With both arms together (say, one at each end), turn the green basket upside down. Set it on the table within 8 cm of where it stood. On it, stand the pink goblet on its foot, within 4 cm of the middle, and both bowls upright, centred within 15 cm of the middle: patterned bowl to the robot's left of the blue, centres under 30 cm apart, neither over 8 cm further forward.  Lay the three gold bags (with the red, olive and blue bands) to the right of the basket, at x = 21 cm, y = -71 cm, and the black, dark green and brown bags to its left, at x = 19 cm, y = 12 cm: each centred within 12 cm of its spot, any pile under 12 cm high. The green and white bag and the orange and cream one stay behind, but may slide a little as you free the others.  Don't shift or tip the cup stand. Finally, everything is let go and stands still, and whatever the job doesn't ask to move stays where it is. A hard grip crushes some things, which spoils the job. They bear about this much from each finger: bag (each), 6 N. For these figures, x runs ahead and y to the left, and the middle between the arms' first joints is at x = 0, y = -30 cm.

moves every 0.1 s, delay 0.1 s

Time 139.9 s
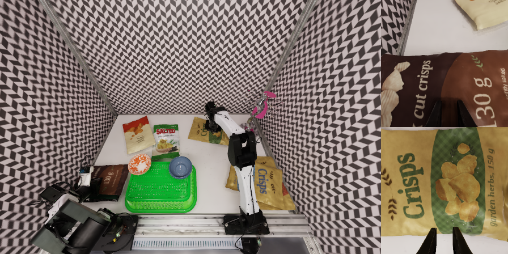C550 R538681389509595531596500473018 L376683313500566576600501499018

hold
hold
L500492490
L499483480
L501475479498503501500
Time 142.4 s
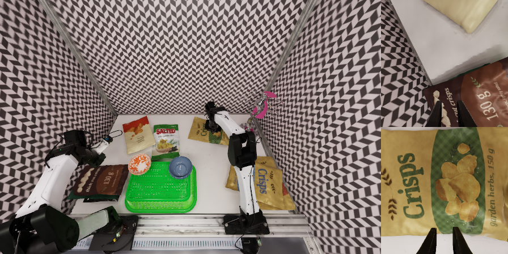C550 R538681389509595531596500473018 L382659333482589541581537454019

hold
R501510507
R501518512
R501525515
R501534514
R501541508496500499500
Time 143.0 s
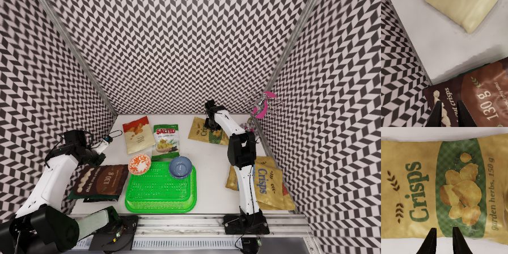C550 R537680393508594534596502473018 L382659333482589541581537454019

R502539504496499499500
R502532503497499499500
R503531502497499499500
R504535499495500499500
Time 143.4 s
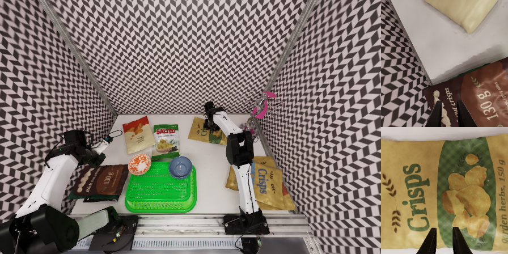C550 R537684395508593535596502473018 L382659333482589541581537454019

R504538497495500499500
R504540496494500499500
R505538496494500499500
R504533497495500499500
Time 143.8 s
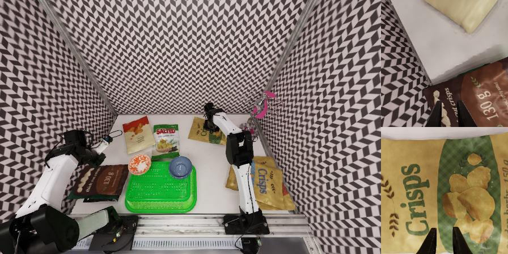C550 R537686395508593535596502473018 L382659333482589541581537454019

R504530497495500499500
R505529496495500499500
R505529495494500499500
R505529495494500499500
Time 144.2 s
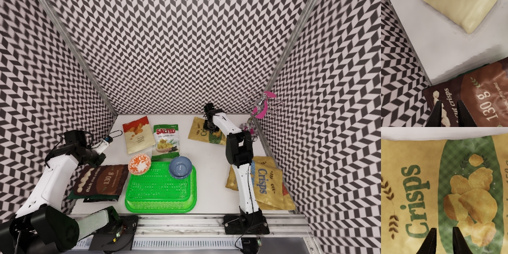C550 R536687396508593535596502473018 L382660333483590541581537454019

R505526495494500499500
R504518496496500499500
R502506499
R500498500
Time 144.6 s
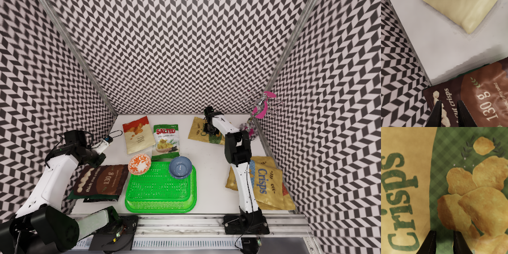C550 R538695394509595530596499473018 L382660333483589541581537454019

R499496501
R500496501
R500496500
R500497500
R500497500
R500497500
R500497500
R500497500
R500497500
R500497501
R500496501
R499496501
R499496501
R499496501
R500496501
R500496501
R500498501
R499499501
R500500501
R500501501
R500503501
R500504501
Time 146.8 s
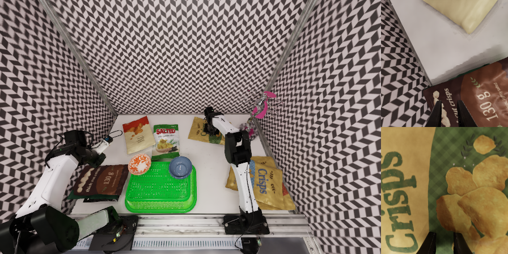C550 R538696394509595530596499473018 L382660333483589541581537454019

R500505500
R500506500
R500507499
R500507500
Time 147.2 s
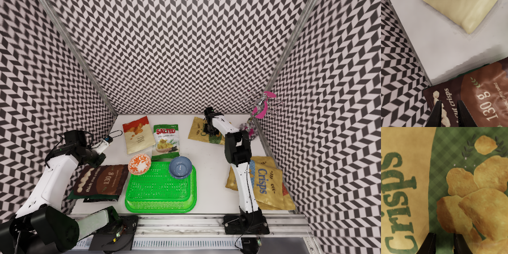C550 R538696394509595530596500473018 L382660333483589541581537454019

R500500500
hold
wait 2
R500500500500500500489
R500499500500500500489
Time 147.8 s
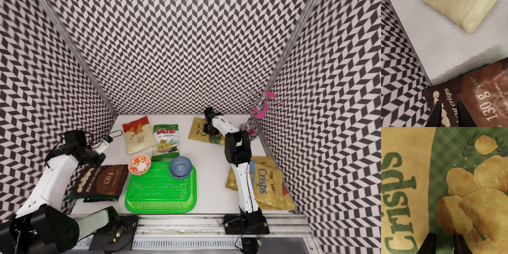C550 R538696395509595531596500473016 L382660333483589541581537454019

R500500500500500500495
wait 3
R500492500
R500485500
R500475499
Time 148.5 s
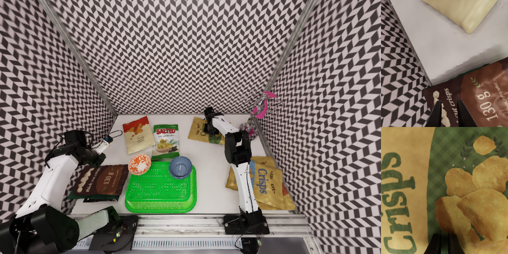C550 R538696394509595530596500473006 L382660333483589541581537454019

R500467499
R500459497
R499452495
R499462495
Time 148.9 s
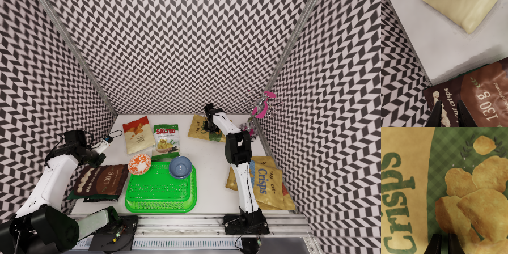C550 R537687395508595531596500473006 L382660333483589541581537454019

R500477494
R500492492
R500500494
R499499497
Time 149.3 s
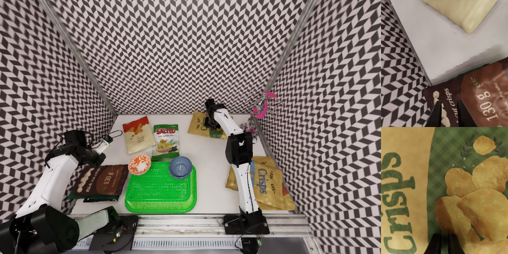C550 R538680394508595531596500473006 L382660333483589541581537454019

hold
hold
hold
R500498501
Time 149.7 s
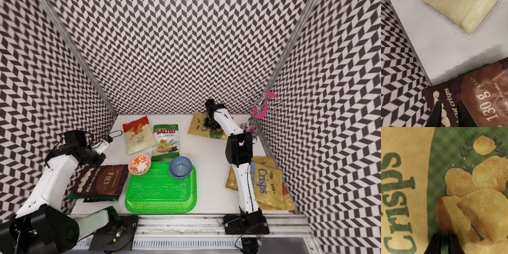C550 R538680393509595530596500473006 L382660333483589541581537454019

R500498501
R500498501
hold
hold
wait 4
